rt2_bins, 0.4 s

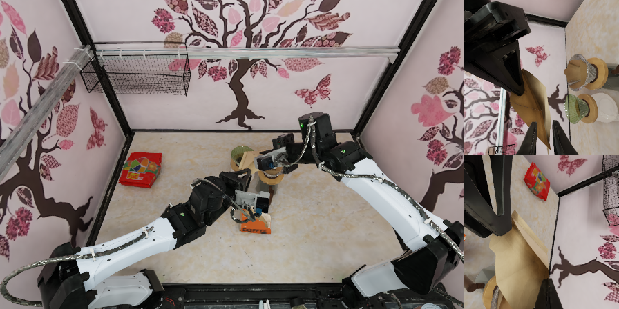R 328 -42 326, 45 71 -54, 61 19 77, 1. L 269 12 297, 78 -60 -18, -23 -1 -97, 15. Camera -152 57 885, 65 0 -76, 0 -100 0

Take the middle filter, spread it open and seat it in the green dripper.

0 128 128 128 128 128 128 255 125 123 123 126 123 141 216
